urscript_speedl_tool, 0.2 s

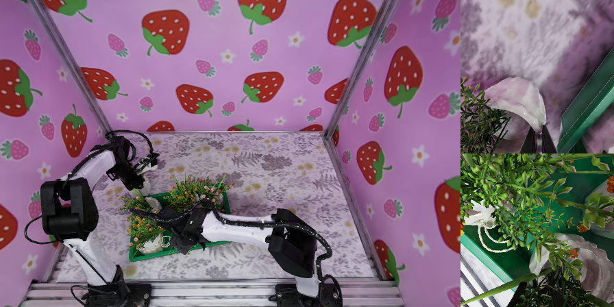R -162 797 285, -31 92 22, 56 -1 83, 21. L -369 804 499, 14 98 11, 67 -1 -74, 8. Camera 887, 0 77 64, 100 0 0

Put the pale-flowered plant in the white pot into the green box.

speedl(in_tool([0.048, 0.013, -0.134, -0.04, 0.04, 0.12]), a=5) # right
rq_move(196) # right
speedl(in_tool([0.013, 0.009, -0.105, 0.00, 0.02, 0.05]), a=5) # left
rq_move(255) # left
